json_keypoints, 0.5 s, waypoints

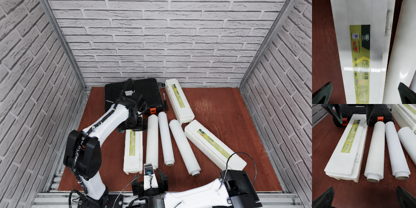R 89 89 143, 85 19 -49, 20 -98 -2, 97. L 315 173 130, 11 0 -99, 5 -100 0, 97. Camera -111 63 885, 62 -1 -78, 0 -100 1
{"right": {"points": [-13.2, 66.5, 202.2, 77.0, 146.1, 144.3, 100.7, 31.4, 142.0]}, "left": {"points": [301.7, 172.9, 248.9, 318.4, 115.0, 129.9, 312.2, 231.6, 129.6]}}

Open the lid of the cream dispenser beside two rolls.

{"left": {"points": [304.5, 172.4, 202.1, 321.2, 113.8, 83.3, 314.0, 230.4, 82.3]}}
